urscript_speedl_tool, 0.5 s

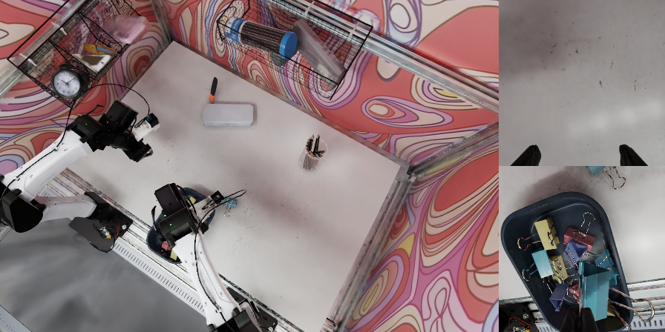R -174 864 103, -8 98 16, 64 17 -75, 1. L -360 901 356, 21 96 18, 68 -1 -73, 56. Camera 1037, 0 95 30, 100 0 0

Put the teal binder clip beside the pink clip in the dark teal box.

speedl(in_tool([-0.132, -0.058, 0.003, -0.13, -0.08, -0.12]), a=5) # right
rq_move(255) # right
speedl(in_tool([0.000, 0.000, 0.000, 0.00, 0.00, 0.00]), a=5) # left
rq_move(101) # left
